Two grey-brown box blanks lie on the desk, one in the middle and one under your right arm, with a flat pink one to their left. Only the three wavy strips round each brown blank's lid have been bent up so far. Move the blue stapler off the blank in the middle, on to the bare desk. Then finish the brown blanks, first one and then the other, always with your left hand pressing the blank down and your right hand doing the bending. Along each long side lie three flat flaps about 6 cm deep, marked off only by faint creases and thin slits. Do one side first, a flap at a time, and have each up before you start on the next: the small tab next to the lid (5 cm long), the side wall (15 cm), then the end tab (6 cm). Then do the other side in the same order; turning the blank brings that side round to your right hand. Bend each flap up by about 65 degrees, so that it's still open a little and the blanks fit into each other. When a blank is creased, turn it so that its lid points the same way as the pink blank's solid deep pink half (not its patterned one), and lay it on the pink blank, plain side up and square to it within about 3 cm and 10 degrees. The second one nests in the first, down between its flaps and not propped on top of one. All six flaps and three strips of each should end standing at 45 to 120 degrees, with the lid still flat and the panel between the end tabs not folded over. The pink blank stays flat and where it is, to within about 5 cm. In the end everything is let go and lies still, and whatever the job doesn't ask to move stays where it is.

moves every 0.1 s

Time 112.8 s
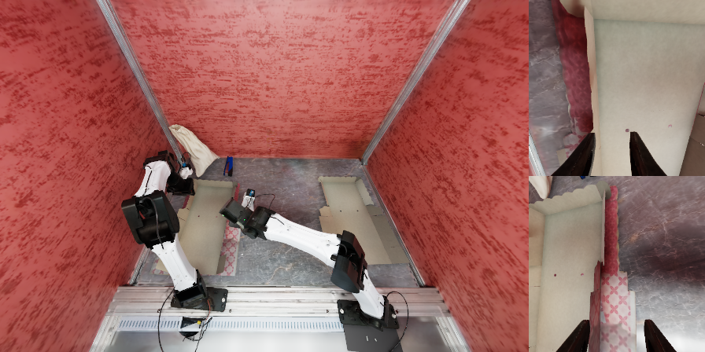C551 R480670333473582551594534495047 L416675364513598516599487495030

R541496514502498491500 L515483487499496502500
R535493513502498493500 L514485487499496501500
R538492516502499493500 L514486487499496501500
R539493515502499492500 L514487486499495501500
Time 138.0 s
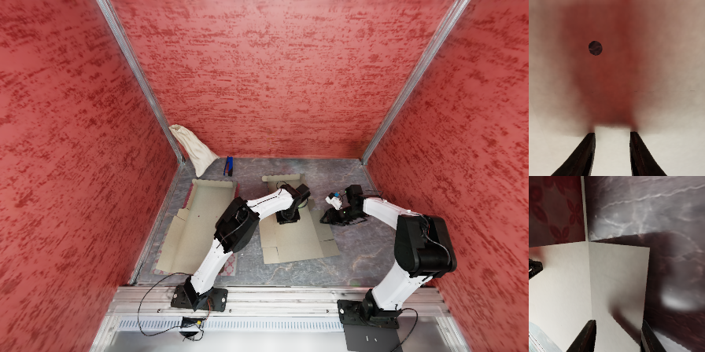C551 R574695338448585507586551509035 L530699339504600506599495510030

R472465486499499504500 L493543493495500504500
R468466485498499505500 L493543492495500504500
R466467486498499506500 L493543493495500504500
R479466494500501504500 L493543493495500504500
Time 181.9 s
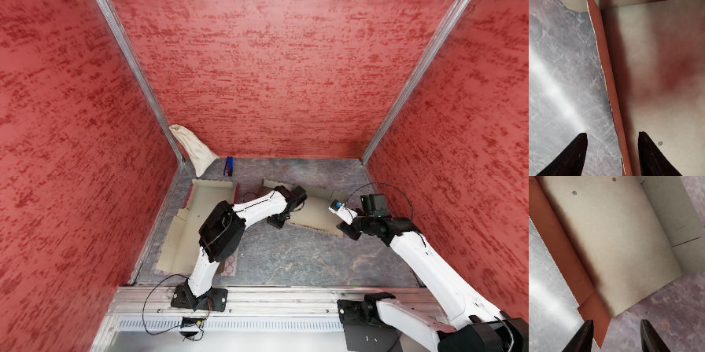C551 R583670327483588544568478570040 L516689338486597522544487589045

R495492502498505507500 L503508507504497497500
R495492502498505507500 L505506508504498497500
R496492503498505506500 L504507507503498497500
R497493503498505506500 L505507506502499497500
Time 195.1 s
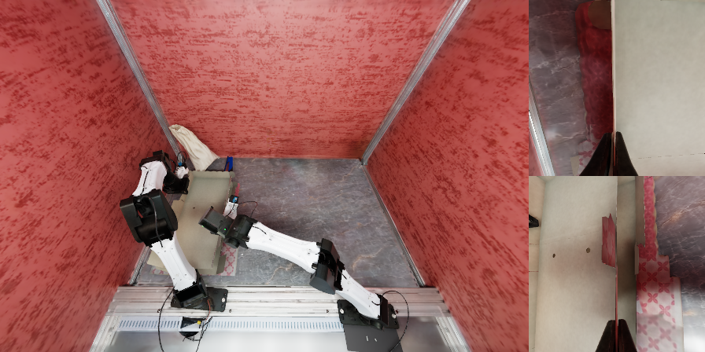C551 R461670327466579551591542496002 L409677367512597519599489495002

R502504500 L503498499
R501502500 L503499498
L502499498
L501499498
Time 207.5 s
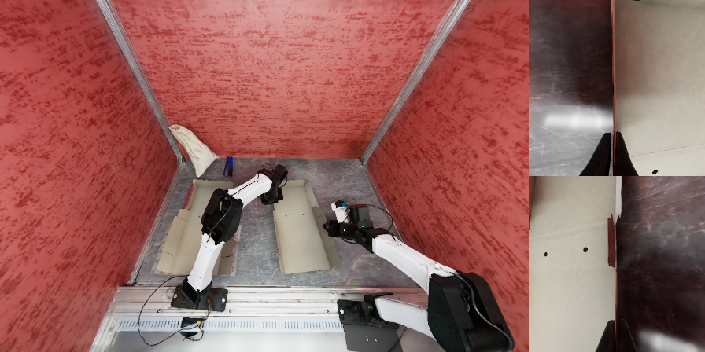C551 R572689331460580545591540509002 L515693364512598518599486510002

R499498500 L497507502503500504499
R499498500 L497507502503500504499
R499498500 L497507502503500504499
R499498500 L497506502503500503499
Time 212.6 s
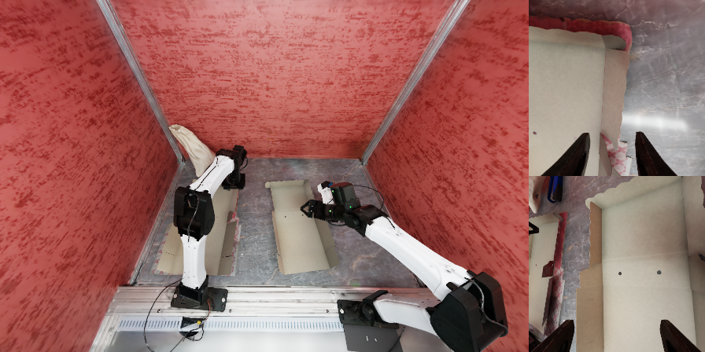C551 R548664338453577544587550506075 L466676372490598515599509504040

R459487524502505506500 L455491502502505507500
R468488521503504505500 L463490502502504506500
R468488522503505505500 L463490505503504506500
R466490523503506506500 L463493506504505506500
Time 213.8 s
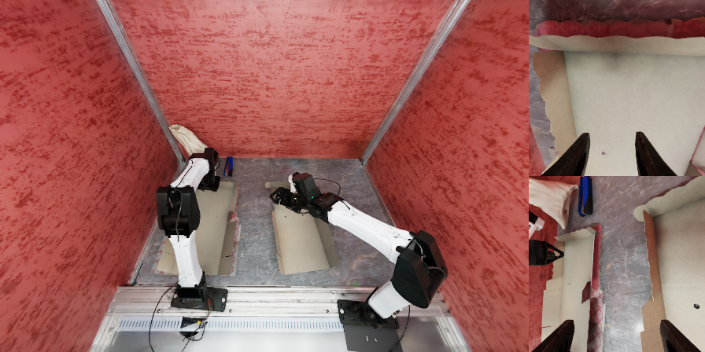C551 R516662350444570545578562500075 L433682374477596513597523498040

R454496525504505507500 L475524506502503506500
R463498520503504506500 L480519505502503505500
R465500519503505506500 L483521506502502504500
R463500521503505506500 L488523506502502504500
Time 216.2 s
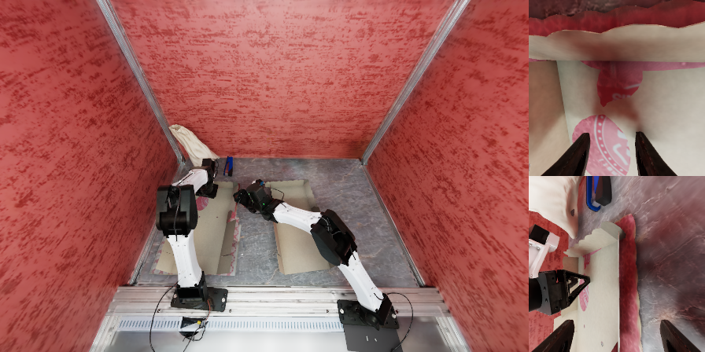C551 R473687366436558550564577494075 L427696375473594519596528495040

R490509504503502501500 L496533494496499501500
R492507504503502501500 L496533494496499501500
R492505503503501501500 L496533494496499501500
R492504503503501501500 L496534494496499501500
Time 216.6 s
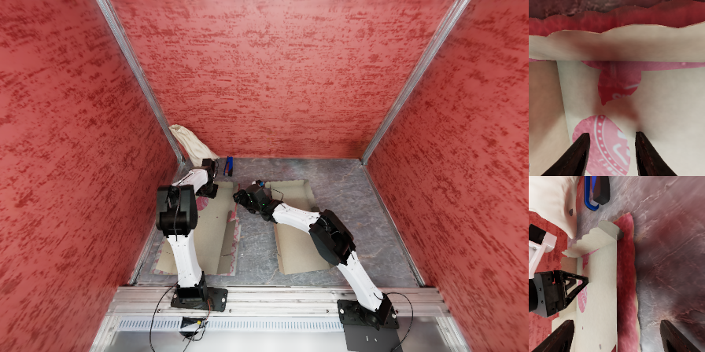C551 R472689366436557551563577493075 L427696375473594519596529495040

R492504503503501501500 L496533494496499501500
R493504503503501501500 L496533494496499501500
R493505503503501501500 L496533494496499501500
R494505502 L496533494496499501500
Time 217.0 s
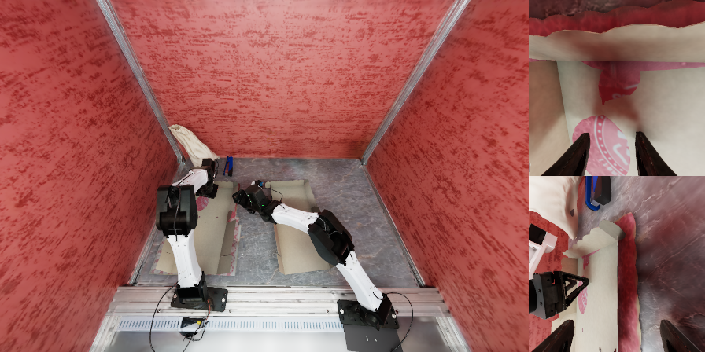C551 R471690366435556551563578494075 L427696375473594519596529495040

R496502502 L496533494496499501500
R498498502 L496533494496499501500
R499495502 L496533494496499501500
R500497502 L496533494496499501500
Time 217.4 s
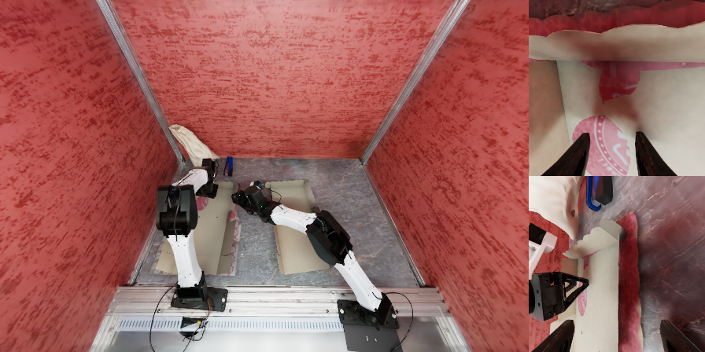C551 R470690367435555553562578495075 L427696375473594519596529495040

L496533494496499501500
L496534494496499501500
L497533494496499501500
L496533494496499501500
R499500499 L496532495496499501507
R498500499 L496531495496499501507
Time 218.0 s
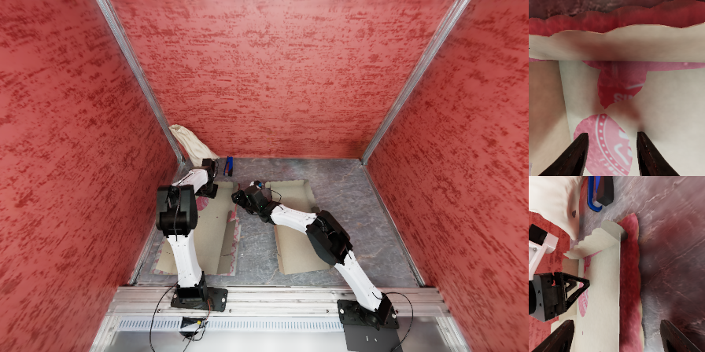C551 R470690367435555553562578495075 L427696375472594519595530495044

R494499499 L495529495496499500520
R490500498 L494528496496500498517
R486502496 L493528496496500496525
R485506494497500497500 L494528496496500494517
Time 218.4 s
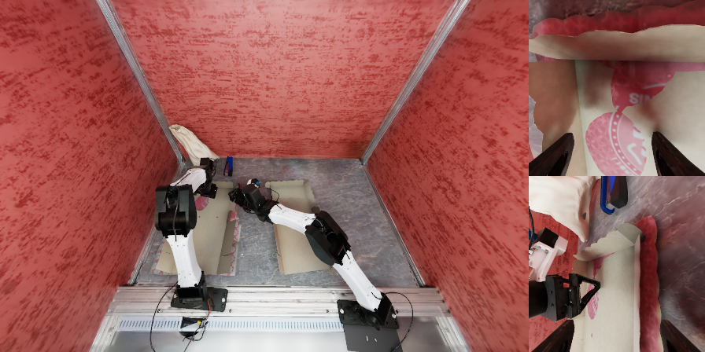C551 R466686368434552554560580498075 L423694376470593519595532496074

R486508493497500497500 L494529496496500493517
R488508494497501496500 L494530496496500493509
R491507496496501496500 L494529496496500493505
R492505497496501496500 L495529497496500494500
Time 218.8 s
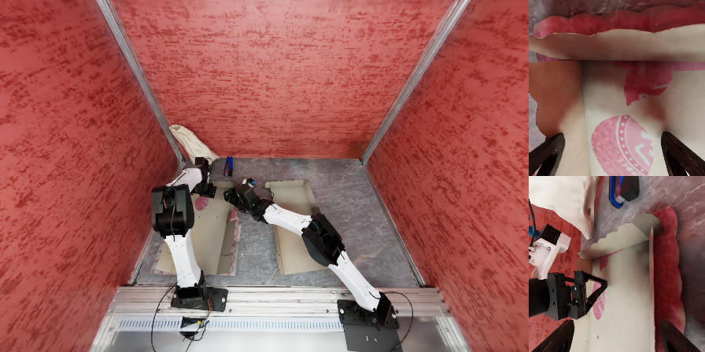C551 R461685367434552554561579498075 L421695376475595519596526495086

R493504496496500497500 L496528497496500496500
R494505496497500497500 L496528496496500498500
R496507496497500497500 L496527496497500499500
R496507496497500497500 L496527496497499500500
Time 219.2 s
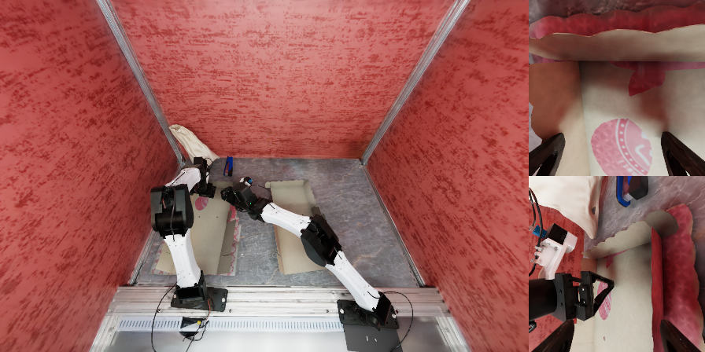C551 R458683368434552554561579497075 L421695376478596519597524495086

R500508495497500497500 L496527496497499500500
R504508495497500497500 L496527496496499500500
R513508495497500497500 L496527496497499500500
R520507494497500497500 L496527496497499500500
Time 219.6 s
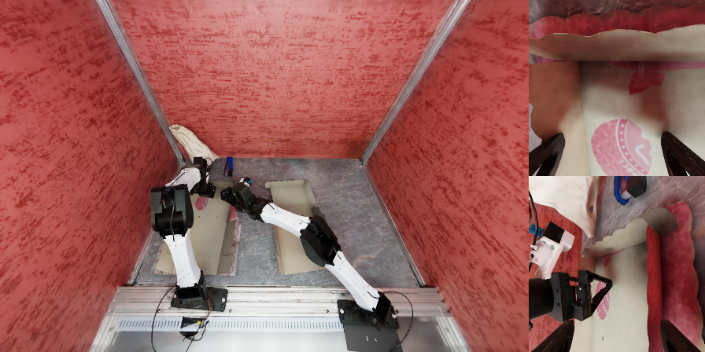C551 R459686367435555553563578496075 L421695376478596519597524495086

R530502488497500497500 L497524496496499500500
R533482485499499499500 L497520497496499500500
R529467477500497501500 L500510496496499500500
R525466472501496501500 L502501494497499499500
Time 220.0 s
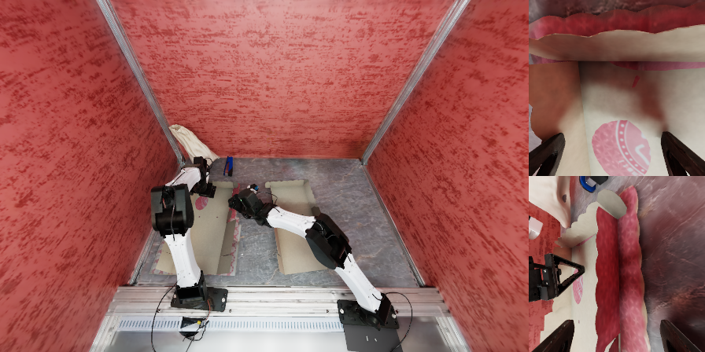C551 R468690359439562550567574492075 L421695376478596518597524494086

R516472476502496501500 L503499494497499499500
R510480471501496499500 L505492484496499498460
R505486463500495498500 L507484475496499497460
R504489460499495497500 L508480474497499496463
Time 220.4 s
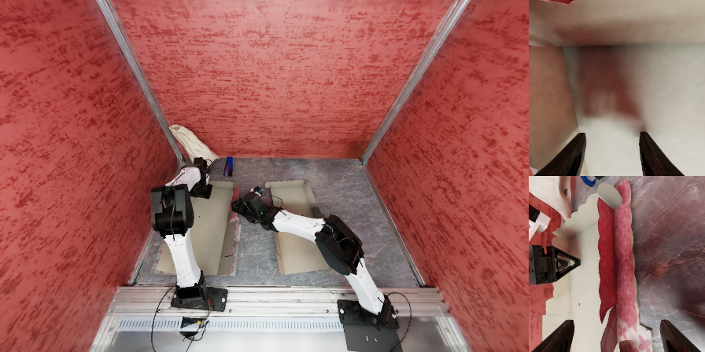C551 R472687351439563547569572493075 L422695372479597513597522493043

R502487458499495497500 L508478465498498494483
R503486462499497498500 L506479460499498493491
R506489462498498497500 L506484453498498492500
R505493462497498496500 L503489452498498492500
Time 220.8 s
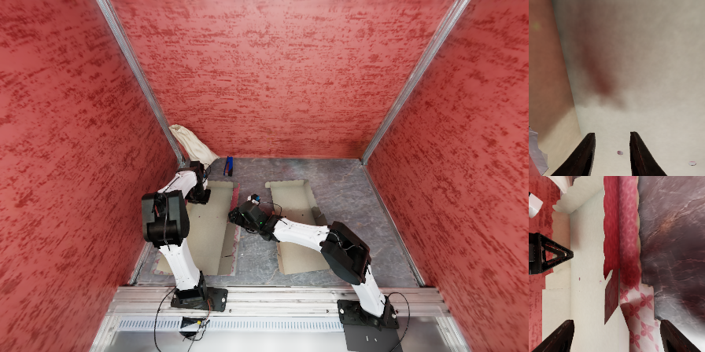C551 R471686340438565544571571496075 L424691361484598509598517494030

R503495463497498495500 L502493453498498491500
R503497464497499495500 L503495453498499491500
R506498474497500496500 L503495467499500493500
R507498479497501496500 L503498468499501493500
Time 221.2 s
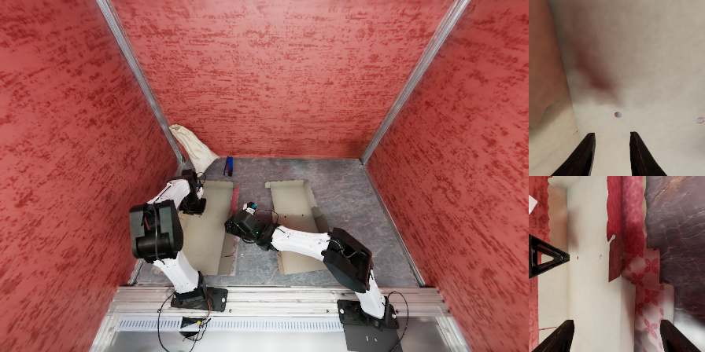C551 R468687329438568540573568497075 L424690346491600504600509496030

R507497483498501496500 L503502466499501493500
R507497483498501496500 L502505458499500492500
R506495485498500497500 L502501472501500494500
R507493489 L502503480502501495500
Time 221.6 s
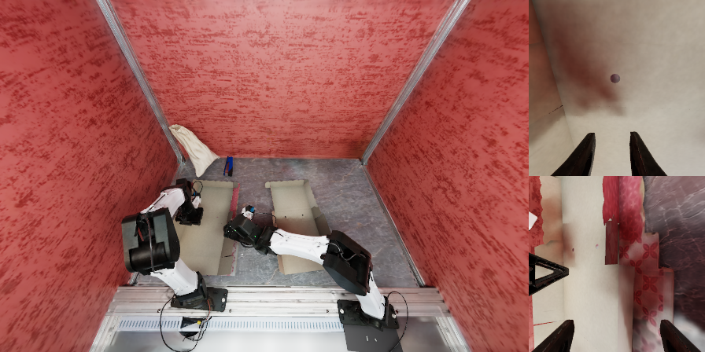C551 R468688325440570538575566496075 L423693334497600500600503497030

R508493494 L503506484502502496500
R508492496 L503510480501501495500
R507491496 L502505486502501497500
R507491496 L502505494504501498500
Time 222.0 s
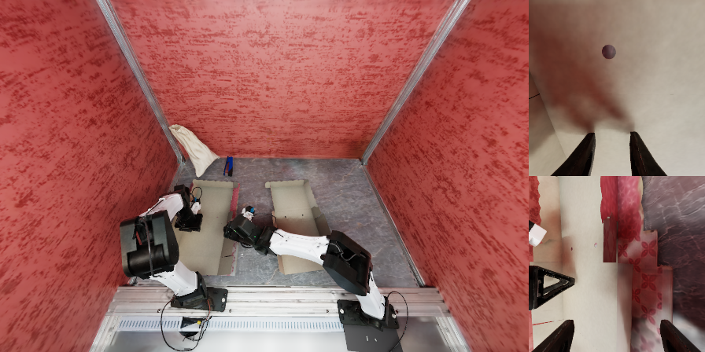C551 R468688325440571538575566496075 L424696328500600497600500497030

R507491496 L502506499505501499500
R506492496 L502507499504501499500
R505496497 L501507499504500499500
R504502497 L502508497503500498500
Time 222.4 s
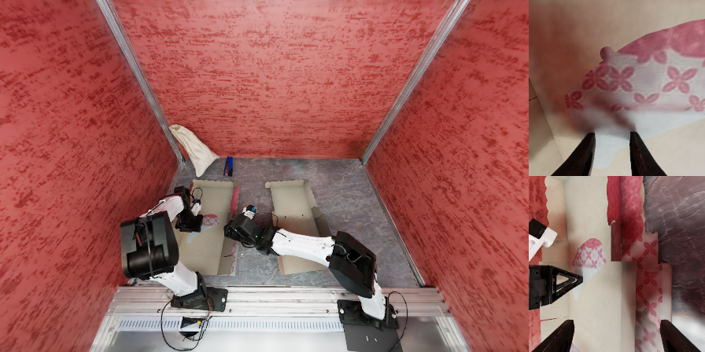C551 R469685324440570539575566495075 L424698329500600500600500496030

R503505498 L502511497
R501504499 L502513496
L502514496
L502515496
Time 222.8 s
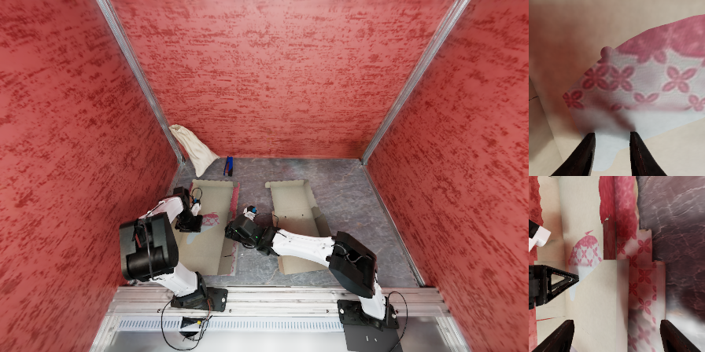C551 R470686323441571538576565495075 L424698329501600501600499497030

L502514496
L502514496
L502514496
L502514496
L502514496
L502514496
L502514496
L502514496
R497500501 L502514496
R495499501 L502514496
R489498501 L502513496
R485499501 L502513496
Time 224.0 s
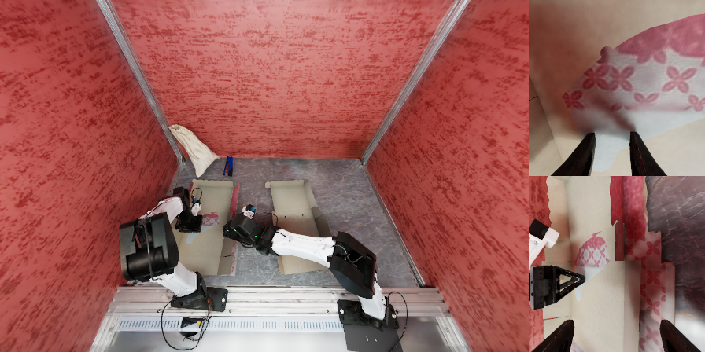C551 R467683324439569539574567496075 L424698329501600501600499496030

R483503500 L502512496
R484508499499500497500 L502512496
R487509499498501496500 L502512496
R489507500498501495500 L502512496
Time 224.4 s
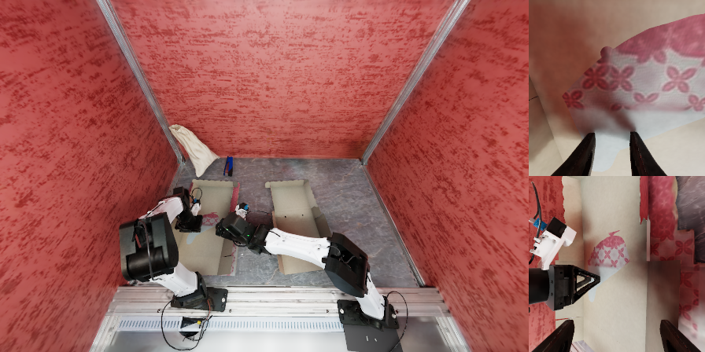C551 R461679324438568539573568497075 L424698329501600501600499496030

R492507500498501496500 L502512497
R494508500498501496500 L502512496
R499512499498501495500 L502512496
R502514499498500495500 L502512496
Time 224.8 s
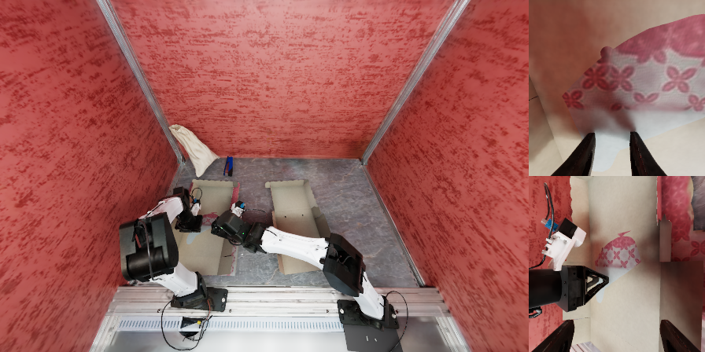C551 R458677324438568540573568497075 L424698329501600501600499496030

R512514499497500495500 L502512496
R521514498497500496500 L502512496
R530514491496499496500 L502512496
R536509484496497498500 L502512496
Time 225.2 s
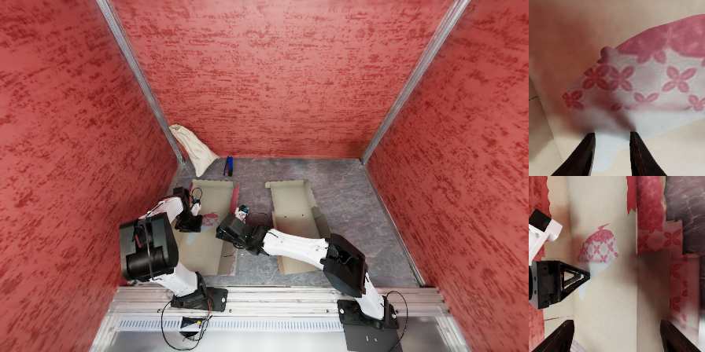C551 R464684321443574537578563494075 L424698329501600501600499496030

R527497474496495502500 L502512497
R517491468496494504500 L502512496
R507491474496495504500 L502512497
R500498467495494503500 L502512496
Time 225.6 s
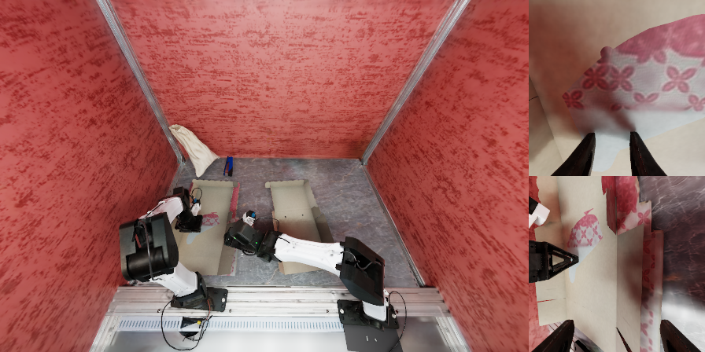C551 R471683314442575532578562495075 L424698329501600501600499496030

R497503463494494502500 L502512496
R498506462494494501500 L502512496
R499502473495496502500 L502512496
R498499480495497502500 L502512496
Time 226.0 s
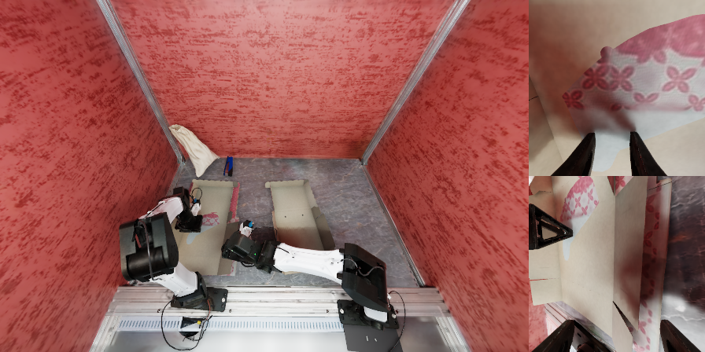C551 R470686303441577526579561497075 L424698329501600501600499496030

R498498484496498502500 L502512497
R497499483496498502500 L502512496
R497499483496497502500 L502512496
R498500485496498501500 L502512496
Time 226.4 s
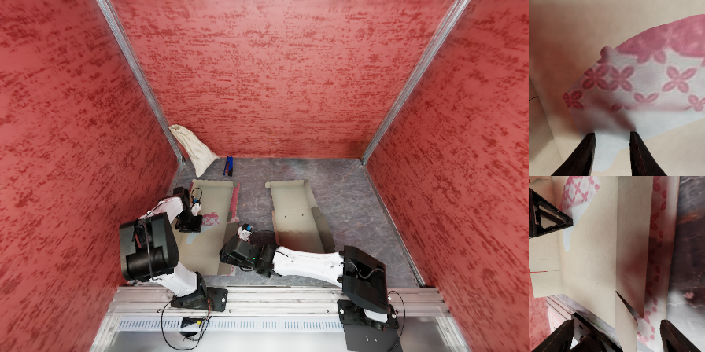C551 R468686299440577523578562496075 L424698329501600501600499496030

R500501488497498501500 L502512496
R499502489497498501500 L502512496
R498502489497498500500 L502512496
R498503489497498500500 L502512496
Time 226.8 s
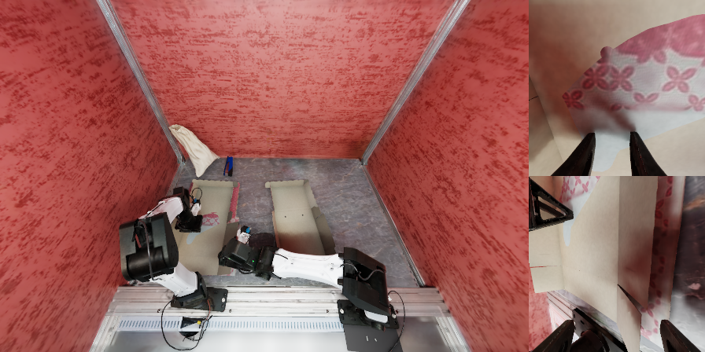C551 R467686296440577521578563496075 L424698329501600501600499496030

R499503491497498500500 L502512496
R499503494497499500500 L502512496
R500503496 L502512497
R500503497 L502512496
